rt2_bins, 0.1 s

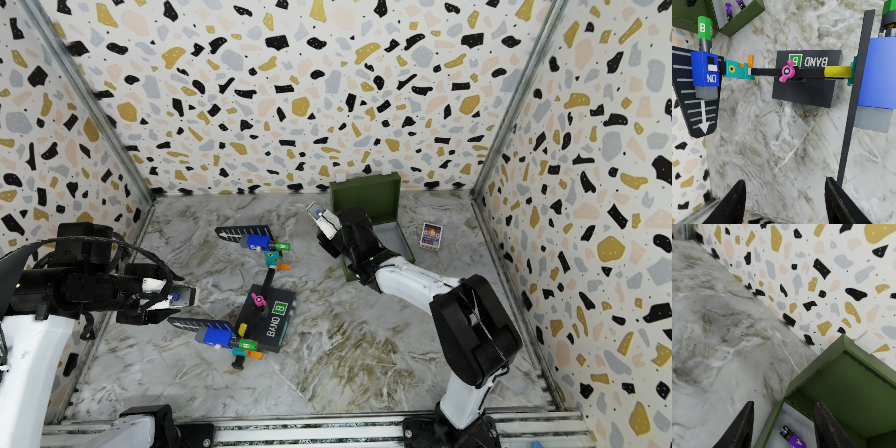R 453 -47 204, 83 42 -37, 55 -71 43, 43. L 209 249 288, 41 -39 -82, -88 7 -47, 53. Camera -119 -55 884, 64 -2 -77, -3 -100 0

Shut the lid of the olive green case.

0 135 126 129 134 132 121 134 128 128 128 128 128 128 110
